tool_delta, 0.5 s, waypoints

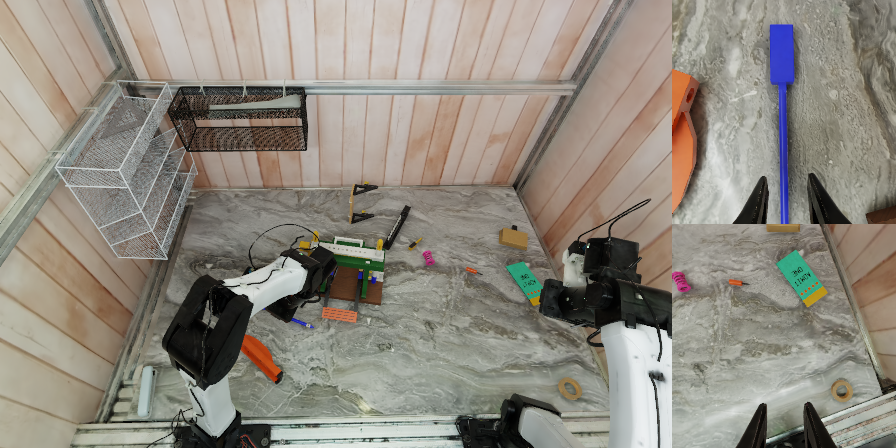R 437 656 329, 15 89 44, 95 0 -32, 27. L -151 834 415, -47 86 20, 37 -1 93, 29. Camera 887, 0 78 63, 100 0 0

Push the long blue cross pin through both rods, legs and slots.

R500500500500500500501 L498509531496496501501
